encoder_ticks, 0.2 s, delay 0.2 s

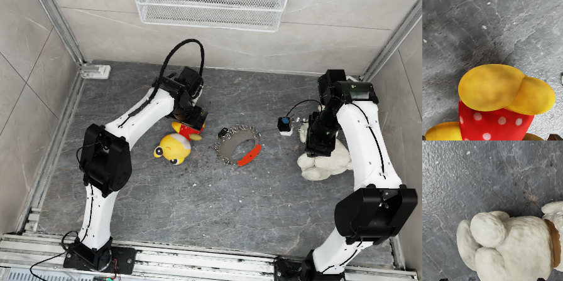R joints 5 105 104 -88 0 -77, 340 -283 196, 3 0 -100, 99 -16 3, 65. L joints -26 127 111 -59 -2 -6, 450 96 94, 24 -9 -97, -34 -94 0, 92. Camera -47 -12 924, 46 2 -89, 8 -100 1
2100,3239,3229,1052,2053,1176,65,1755,3489,3314,1376,2027,1984,92

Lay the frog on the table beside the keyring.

2099,3254,3227,1052,2052,1175,66,1751,3468,3354,1312,2028,1987,93
